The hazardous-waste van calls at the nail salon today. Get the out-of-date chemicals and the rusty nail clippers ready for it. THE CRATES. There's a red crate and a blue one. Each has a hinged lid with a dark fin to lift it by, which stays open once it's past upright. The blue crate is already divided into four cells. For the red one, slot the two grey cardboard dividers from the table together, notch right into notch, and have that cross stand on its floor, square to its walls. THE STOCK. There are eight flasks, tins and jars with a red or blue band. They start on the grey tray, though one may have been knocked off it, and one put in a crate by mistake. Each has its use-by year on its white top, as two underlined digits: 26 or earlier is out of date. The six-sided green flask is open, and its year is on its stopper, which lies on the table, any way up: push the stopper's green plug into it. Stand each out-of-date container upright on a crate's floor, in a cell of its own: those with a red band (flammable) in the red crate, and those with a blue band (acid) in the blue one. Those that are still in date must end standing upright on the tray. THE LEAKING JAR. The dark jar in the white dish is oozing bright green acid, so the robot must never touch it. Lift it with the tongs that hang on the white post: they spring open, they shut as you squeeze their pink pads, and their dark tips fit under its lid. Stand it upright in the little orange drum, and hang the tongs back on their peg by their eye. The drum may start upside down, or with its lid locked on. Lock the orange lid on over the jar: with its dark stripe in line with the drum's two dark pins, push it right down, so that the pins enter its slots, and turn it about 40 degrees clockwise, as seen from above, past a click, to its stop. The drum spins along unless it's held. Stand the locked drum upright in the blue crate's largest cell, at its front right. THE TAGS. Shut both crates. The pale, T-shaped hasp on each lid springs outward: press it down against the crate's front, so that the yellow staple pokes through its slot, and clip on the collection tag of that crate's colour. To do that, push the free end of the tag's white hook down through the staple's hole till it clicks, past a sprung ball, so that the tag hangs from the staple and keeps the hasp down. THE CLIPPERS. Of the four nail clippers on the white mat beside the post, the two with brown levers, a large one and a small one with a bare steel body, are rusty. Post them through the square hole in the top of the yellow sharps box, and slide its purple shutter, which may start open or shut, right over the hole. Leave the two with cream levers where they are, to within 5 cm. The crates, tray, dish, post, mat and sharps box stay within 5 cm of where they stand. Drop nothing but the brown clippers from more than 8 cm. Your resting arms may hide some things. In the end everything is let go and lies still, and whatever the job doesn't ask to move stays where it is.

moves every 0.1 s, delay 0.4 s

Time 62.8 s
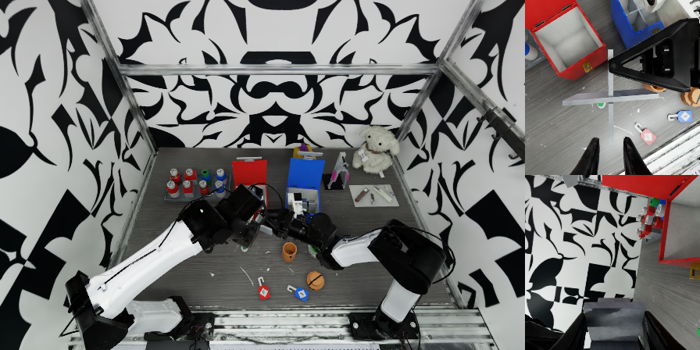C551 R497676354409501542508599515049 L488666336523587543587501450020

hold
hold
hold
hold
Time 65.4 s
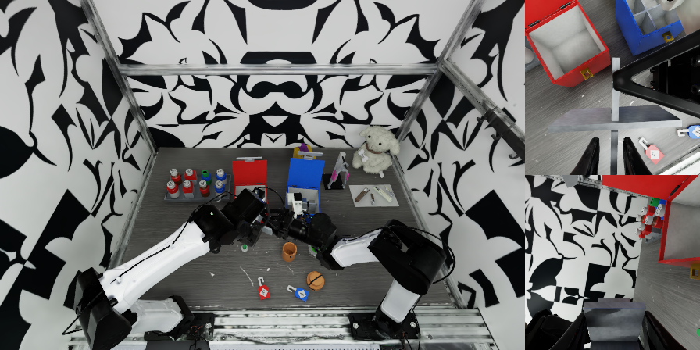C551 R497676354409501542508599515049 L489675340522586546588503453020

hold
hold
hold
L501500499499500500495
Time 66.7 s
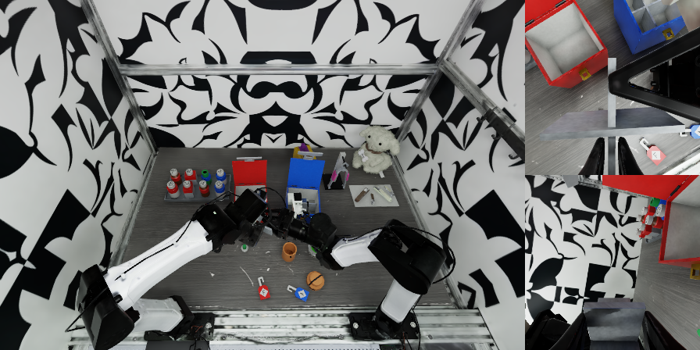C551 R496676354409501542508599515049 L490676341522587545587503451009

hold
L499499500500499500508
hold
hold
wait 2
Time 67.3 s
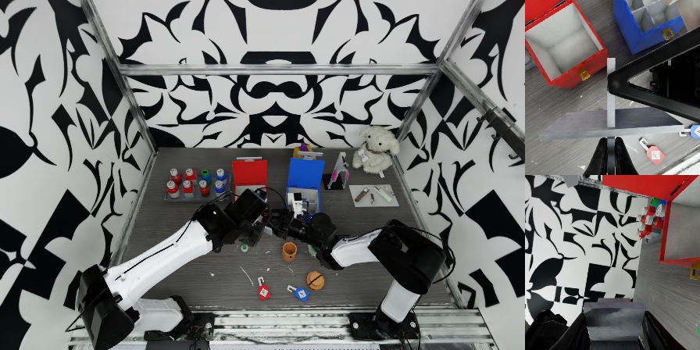C551 R496676354409501542508599515049 L490676341522587545587503451005

R501500500500500500514
R501500500500500500514
R500500500500500500510
hold
L501499501
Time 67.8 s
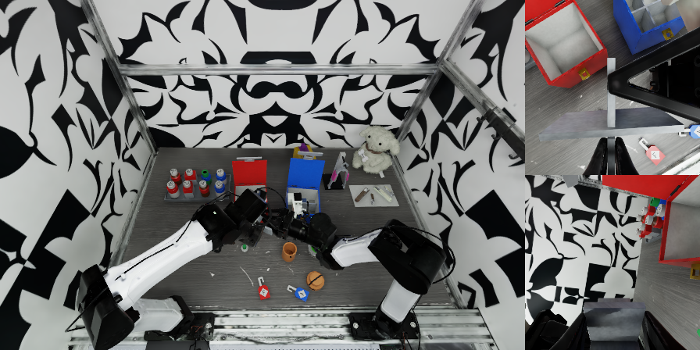C551 R496676354409501542508599515050 L490676341522587545588503452005

L501499501
R514500494 L501499501
R528501488 L502499501
R535502484 L502499501
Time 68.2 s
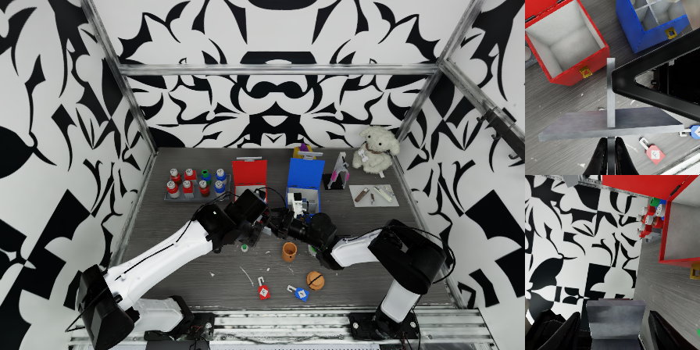C551 R496676354409501542508599515062 L489677341521587545588503453005

R542505488499502494500 L502499501
R543508491499502489500 L501499501
R537512493499502487500
R538522494498502482500 L511493507499494499500
R539534494495502477500 L520487513497488499500
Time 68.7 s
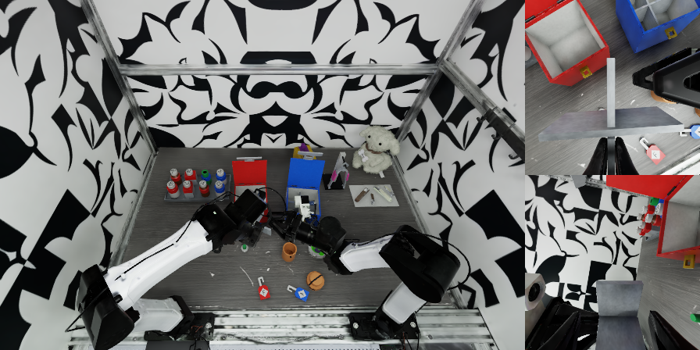C551 R503675350409500541507599515062 L489677341521587545588503453005

R534538494493502478500 L519487515496486499500
R536538494493502476500 L519489513494482499500
R538543493491501473500 L516490510492478500500
R544544496491503470500 L517487511491475500500
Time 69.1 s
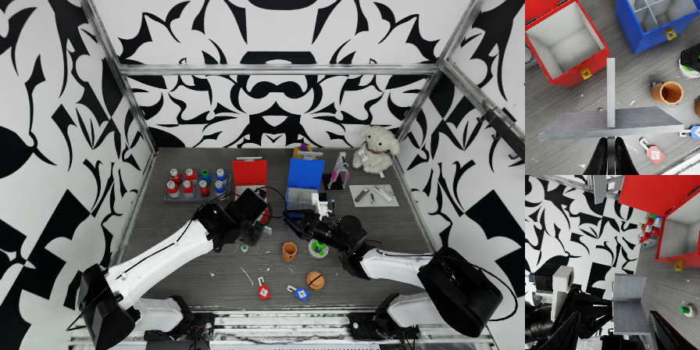C551 R516669349411503545514597520062 L491675342520587545589503454005

R543538496492503470500 L515488511491473500500
R540534497492502471500 L506491506490472501500
R541535497492502471500 L500492503490471502500
R529532495492500478500 L496497503490471503500
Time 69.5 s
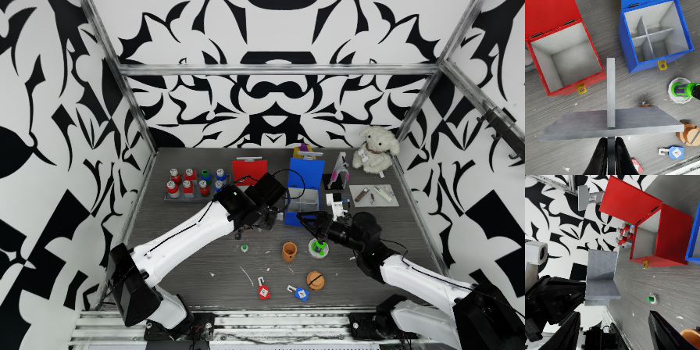C551 R528672349415519550532593519062 L500669349516588545595499468005

R516528492492498485500 L494501505490471504500
R507522491493498491500 L490510510491471505500
R504516494495499494500 L487517514491470505500
R503510497497499496500 L483525519492470506500
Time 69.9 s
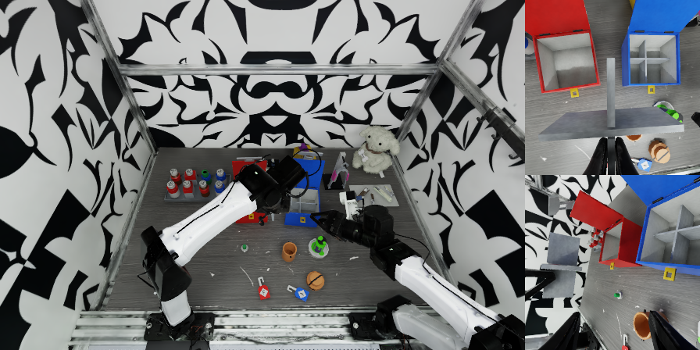C551 R541676351426539554554582516062 L507663355509590543600493493005

R503507499498500497500 L480528525492470505500
R502505500 L474532525493471505500
R502504501 L471534523494472505500
R502502502 L474527514496478505500
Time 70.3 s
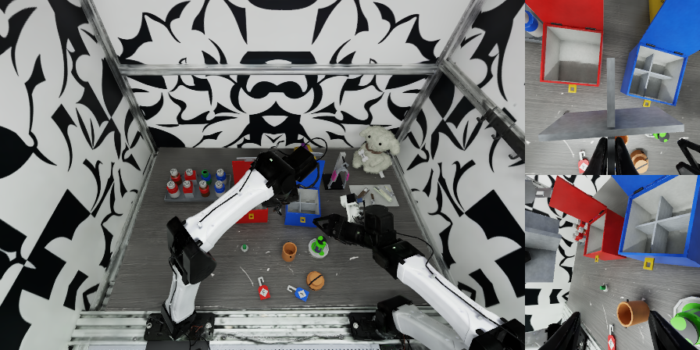C551 R543680348428548551561578513062 L509663360500592539598492518005

R501502502 L474528512497480505500
R501501502 L471532512497481505500
L469536513496481505500
L476527510497486504500
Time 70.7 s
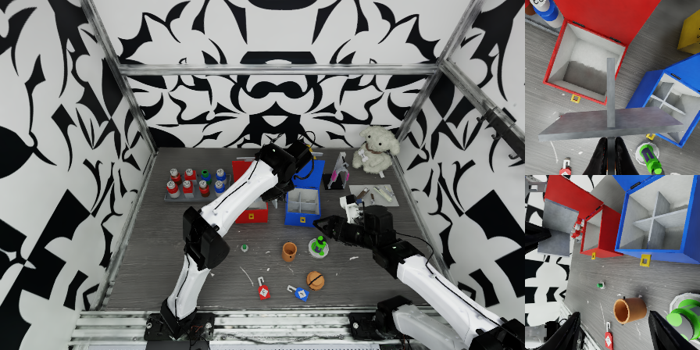C551 R543681348429550550562577513062 L504671370490594534589494544005

L480521510499488503500
L483521508498490504500
L483523506497490505500
L484521505497491505500
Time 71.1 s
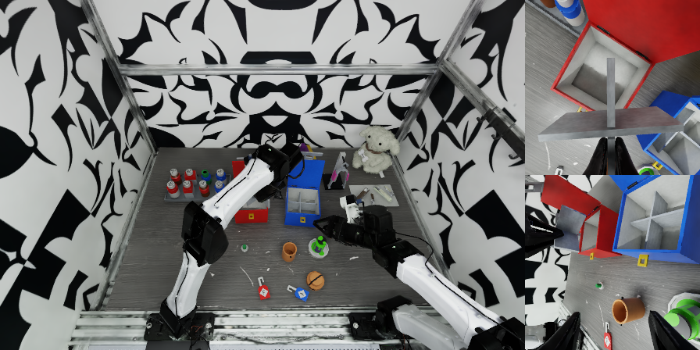C551 R544682348429550550563577512062 L497678375483594529581497559005

L483521505497491505500
L483520503496492505500
L486518500496494505500
L489516500496496505500
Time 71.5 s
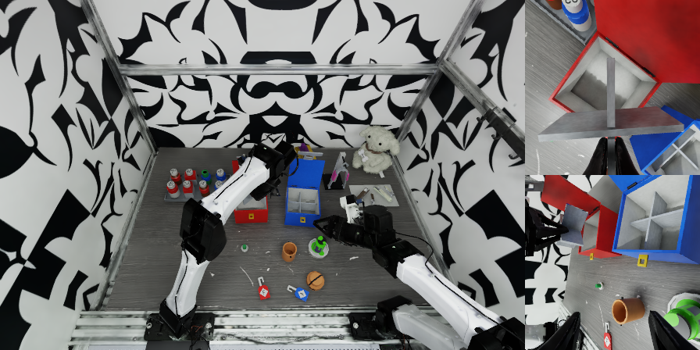C551 R544682348429550550563577512062 L494681378481594529576495565005

L490514501496497505500
L491513503496497505500
L491511504496497505500
L492508503497498505500
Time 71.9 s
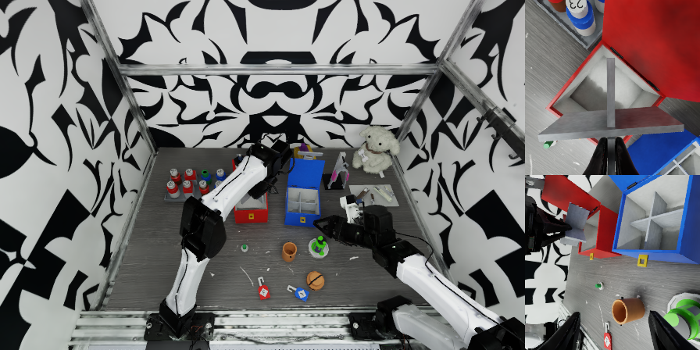C551 R544682348429550550563577512062 L492683381480594529572494569005

L491507498496498505500
L490507494495499505500
L490508494495498505500
L490508494495498505500
